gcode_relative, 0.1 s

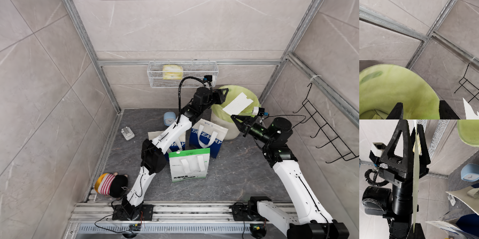R 326 -185 381, 72 70 -2, 11 -15 -98, 0. L 487 -160 407, 66 -75 2, -64 -55 54, 41. Camera -122 62 887, 65 1 -76, 0 -100 -1

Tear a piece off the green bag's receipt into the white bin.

T1 G91 G1 X28.5 Y-7.8 Z5.2 A1.0 B0.5 C-0.7 S0.0
T2 G91 G1 X0.0 Y0.0 Z0.0 A0.0 B0.0 C0.0 S41.5
